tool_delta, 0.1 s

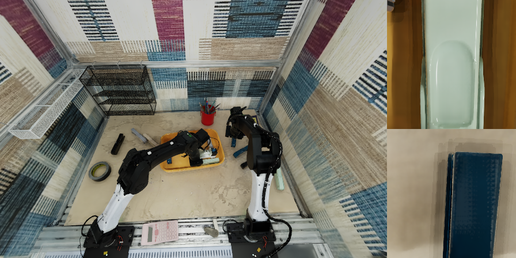R 237 762 556, 7 95 31, 98 -1 -21, 51. L 16 759 372, 22 98 2, 15 -1 -99, 25. Camera 794, -1 78 63, 100 1 0

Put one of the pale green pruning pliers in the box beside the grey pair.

R500500500500500500501 L500500500500500500475
